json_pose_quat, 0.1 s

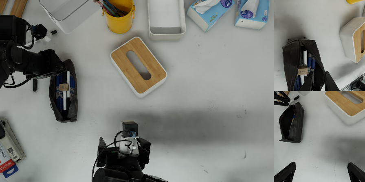R 189 42 125, 68 28 -68, 11 -95 -28, 88. L 401 219 105, 14 -48 -87, 8 -87 49, 17. Camera 153 6 868, 23 -2 -97, 0 -100 2
{"right": {"position": [0.189, 0.042, 0.125], "rotation": [0.152, -0.916, 0.003, -0.370], "gripper": 0.088}, "left": {"position": [0.401, 0.219, 0.105], "rotation": [0.251, 0.965, 0.054, 0.056], "gripper": 0.017}}

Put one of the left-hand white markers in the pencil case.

{"right": {"rotation": [0.153, -0.916, 0.002, -0.370], "gripper": 0.089}, "left": {"position": [0.397, 0.263, 0.131], "rotation": [0.179, 0.982, 0.050, 0.041], "gripper": 0.019}}
